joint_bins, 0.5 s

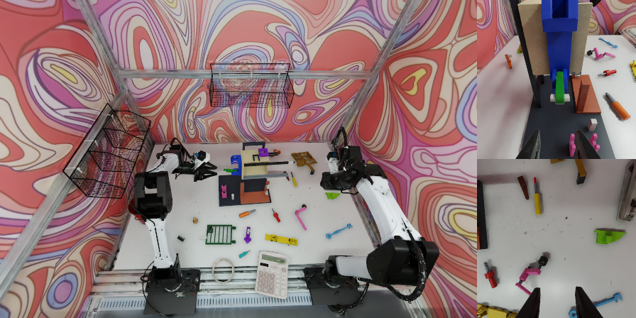R joints -4 77 72 -60 -3 -3, 309 -316 200, 41 4 -91, -1 -100 -5, 31. L joints 3 121 91 -56 73 87, 415 160 160, 7 -96 -28, -100 -6 -2, 31. Camera -123 65 890, 64 -2 -77, -2 -100 1

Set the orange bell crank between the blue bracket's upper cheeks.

128 128 128 128 128 128 87 128 128 128 128 128 128 89
